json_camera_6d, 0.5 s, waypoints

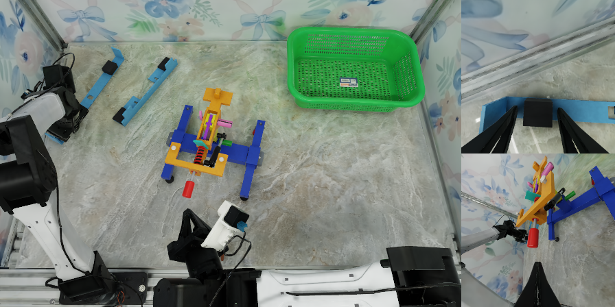R -85 125 644, -34 -67 66, 61 38 70, 0. L -478 -83 933, -45 15 88, 42 -83 36, 61. Camera 844, -1 -39 -92
{"right": {"position": [-0.085, 0.125, 0.644], "rotation": [0.718, -0.635, -0.284, 0.609, 0.377, 0.698], "gripper": 0.000}, "left": {"position": [-0.478, -0.083, 0.933], "rotation": [-0.787, -0.531, -0.313, 0.418, -0.833, 0.362], "gripper": 0.061}}

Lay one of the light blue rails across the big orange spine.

{"right": {"position": [-0.084, 0.125, 0.644], "rotation": [0.718, -0.636, -0.284, 0.610, 0.377, 0.697], "gripper": 0.000}, "left": {"position": [-0.478, -0.084, 0.934], "rotation": [-0.787, -0.531, -0.313, 0.420, -0.834, 0.358], "gripper": 0.021}}
